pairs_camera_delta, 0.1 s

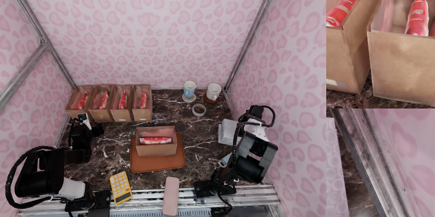R 467 144 878, 39 36 85, 89 9 -44, 0. L -411 87 899, -19 -51 84, 98 -17 13, 94. Camera 881, 1 -61 -79

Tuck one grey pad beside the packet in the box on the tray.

R: position x=-3 y=+5 z=+3 rotation rx=-0.4 ry=-1.3 rz=-0.5 | L: position x=+0 y=+0 z=+0 grip=+1
